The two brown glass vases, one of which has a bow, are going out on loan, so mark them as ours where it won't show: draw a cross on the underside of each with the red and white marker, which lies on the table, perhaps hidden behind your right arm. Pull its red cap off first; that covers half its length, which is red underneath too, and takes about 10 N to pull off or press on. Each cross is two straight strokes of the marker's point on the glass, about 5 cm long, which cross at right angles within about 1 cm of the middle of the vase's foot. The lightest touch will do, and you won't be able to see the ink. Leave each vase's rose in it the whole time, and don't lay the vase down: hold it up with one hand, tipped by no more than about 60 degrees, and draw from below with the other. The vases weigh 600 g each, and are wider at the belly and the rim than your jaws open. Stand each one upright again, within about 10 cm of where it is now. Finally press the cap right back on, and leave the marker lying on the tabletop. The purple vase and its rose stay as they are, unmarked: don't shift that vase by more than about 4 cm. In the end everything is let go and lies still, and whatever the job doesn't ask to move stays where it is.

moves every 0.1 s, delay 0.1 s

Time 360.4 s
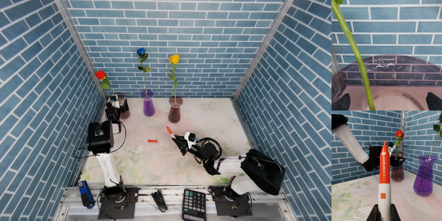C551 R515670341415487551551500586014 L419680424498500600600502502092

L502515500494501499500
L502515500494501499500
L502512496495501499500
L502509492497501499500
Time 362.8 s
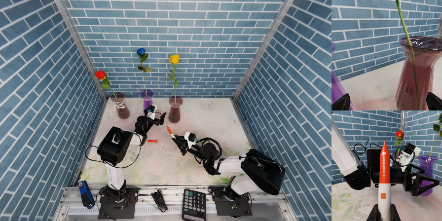C551 R515670341415487551551500586014 L495680398554502584584502446092

L540515488498508501500
L525516494497505501500
L512518500497502501500
L506517503497500501500
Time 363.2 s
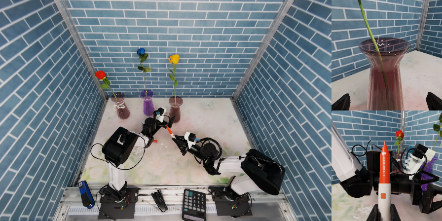C551 R515670341415487551551500586014 L509680393562501578578502438092

L505516503497500501500
L504515502
L504515502
L504515502
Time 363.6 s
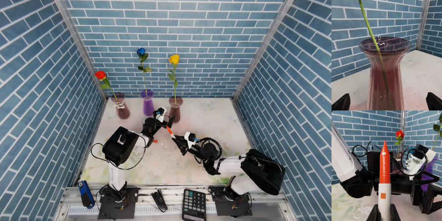C551 R515670341415487551551500586014 L509680393562501579578502438092

L503513502
L502507501
hold
L501498500
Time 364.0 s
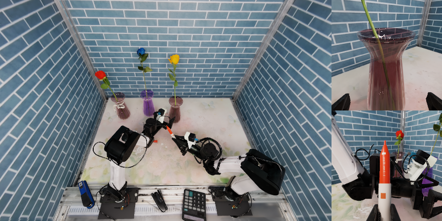C551 R515670341415487551551500586014 L509684394562504579579501438092

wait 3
L502499502
L503498504
L509496513
L514496521
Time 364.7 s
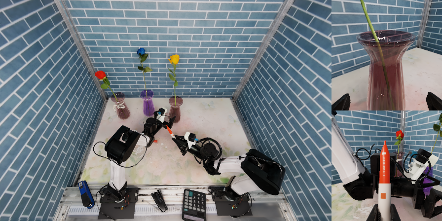C551 R515670341415487551551500586014 L510683395562503579579502438092

L520499529
L520505530497500501500
L516510523496500502500
L513513519495499503500
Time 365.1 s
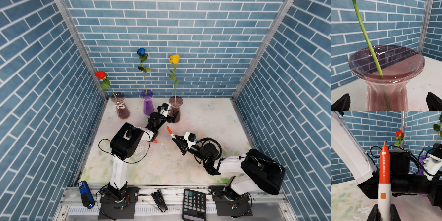C551 R515670341415487551551500586014 L516679404562499578578502438092

L511512516495499503500
L510510516496499502500
L508510514497500502500
L506511510497500502500
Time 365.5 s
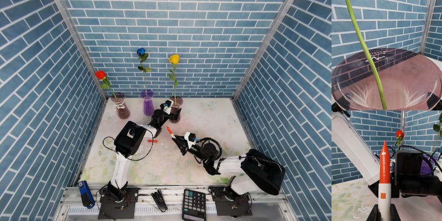C551 R515670341415487551551500586014 L520680409562500578578502438092

L505510508497500502500
L505508507497500502500
L505507507497500502500
L505507507497499502500
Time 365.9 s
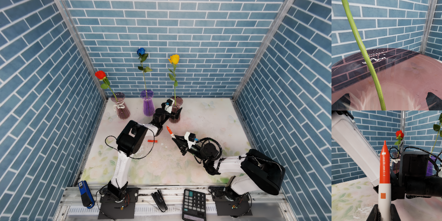C551 R515670341415487551551500586014 L522681412562501578578502438092

L504508506497499502500
L503509505497499502500
L502508504497500501500
L500508503
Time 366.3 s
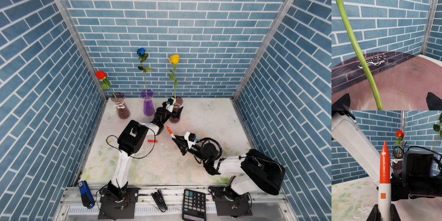C551 R515670341415487551551500586014 L524681414562501579578502438092

L500507502
L499507501
L499506501
L499506501
L499505501
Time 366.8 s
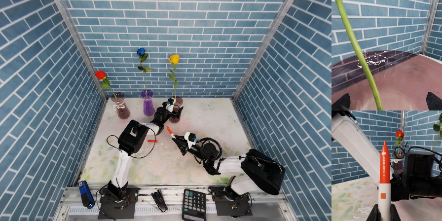C551 R515670341415487551551500586014 L524682414562502579579501438092

L499504501
L500502500
L500501500
hold
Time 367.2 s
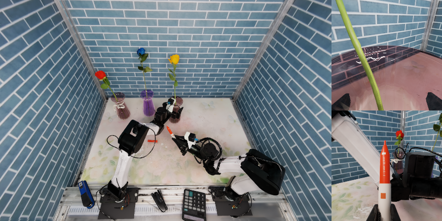C551 R515670341415487551551500586014 L524683414562504578579501438092

hold
hold
L500499500501500500460
L500499500501500500460
L500499500501500500460
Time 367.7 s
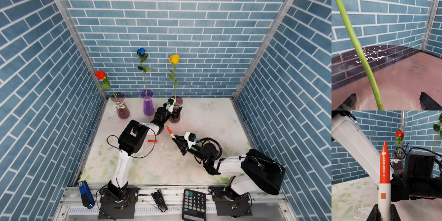C551 R515670341415487551551500586014 L524683414562504579579501438073

L500499500501500500460
L500499500501500500460
L500499500501500500460
L500498500
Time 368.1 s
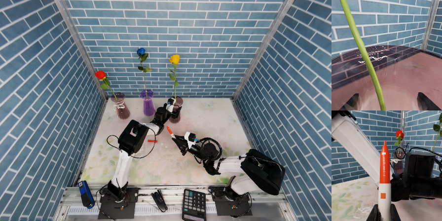C551 R515670341415487551551500586014 L524683414562504579579501438070

L500497500
L500490500
L500484500
R502500501 L501471501
R503500502 L501459501
R510500505 L499445497
R517500509500501499490 L497431493502500498490
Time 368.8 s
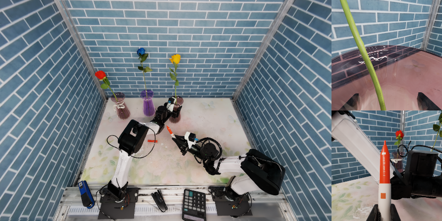C551 R515670341415487551551499586014 L524683415562506579579500438070

R516501507 L497429492504500497490
R524506507499500498490 L496417488506499494490
R516512502497499496490 L497417489510499492490
R511513501496499497490 L498418490512499490490
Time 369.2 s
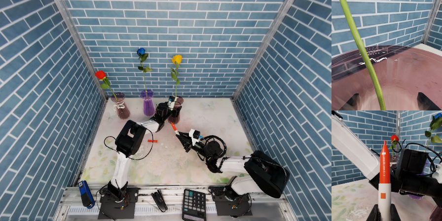C551 R522667345417484553554497584014 L524683414561519577579498438070

R501510496496497497490 L499418493515500489490
R499512496496497497490 L499417494516500489490
R499512497496498498490 L498417495516500489490
R499512497496498498490 L498417495516500489490
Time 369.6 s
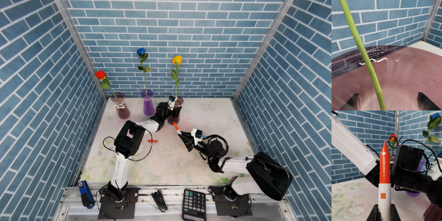C551 R523667345416484553554497584014 L524683413560522577579498438070

R500511499496499498490 L499418495517500489490
R500509500497500498490 L499420496517500489490
R514507506497501498490 L498417491515499489490
R521505508 L498426489512499490490
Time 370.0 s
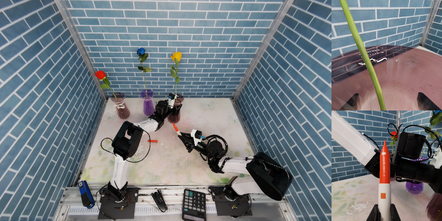C551 R523669345415487552553498585014 L524674412561517577579497439070

R534503510499502498490 L497439483508499491490
R537500506500501499490 L496455481502499492490
R540501503500500498490 L494470480498498493490
R529502500 L494487485496498495490
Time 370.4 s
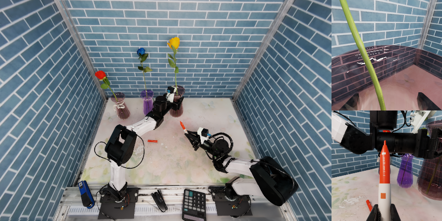C551 R535671349418489557557499582014 L523652407562503578578495438070

R528505497499497498490 L491491483493497495490
R531507495498498497490 L489493481490497494490
R532506495498499497490 L488497481488497494490
R524503494499498498490 L487490480488497491490
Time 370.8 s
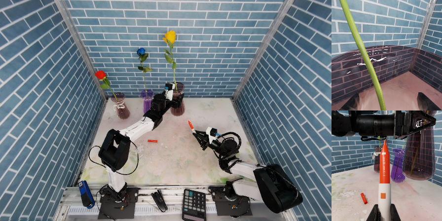C551 R547672350420491559559498580014 L522642402561501579579487439070

R515504494498497498490 L486485481487497489490
R511507496497498498490 L487490485487497490490
R504503499497498499490 L486489486487497489490
R498500503 L487488487486497489490
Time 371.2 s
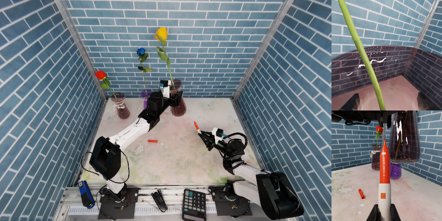C551 R553672349419493559559497581014 L518631394560500580577474442070

R496499505 L488488489487497489490
R494497508 L489486489489497489490
R493494510 L490484491491497490490
R492492510 L492486493493497491490
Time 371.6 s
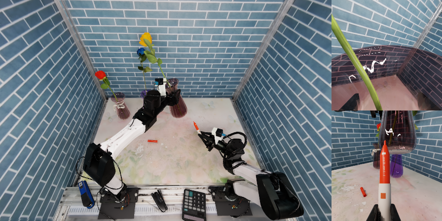C551 R552673349418494557558499582014 L514626390558503581575460448070

R494492510 L493490495494498493490
R496492510 L495495498495498494490
R496493510501503499490 L496498500495498495490
R497493510501503499490 L497499501495498496490
